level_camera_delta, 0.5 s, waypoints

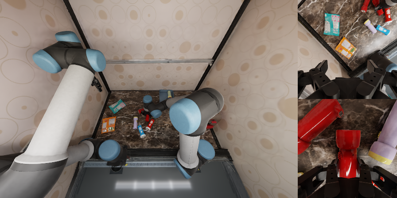R -9 857 476, 0 100 0, 98 0 -18, 34. L -343 416 444, 0 100 0, 77 0 -64, 85. Camera 884, 0 77 64, 100 0 0

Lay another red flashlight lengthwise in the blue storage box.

R500402499500500499466 L500500500
